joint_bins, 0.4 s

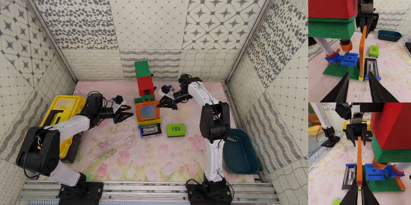R joints 12 125 108 -72 -67 -88, 385 -62 192, -18 90 -39, 98 19 -2, 8. L joints -12 91 49 7 51 30, 354 94 174, 33 -88 -33, -94 -35 -1, 42. Camera -120 -50 883, 60 2 -80, 2 -100 0

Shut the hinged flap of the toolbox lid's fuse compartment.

128 128 128 128 128 128 0 118 145 141 133 128 126 118
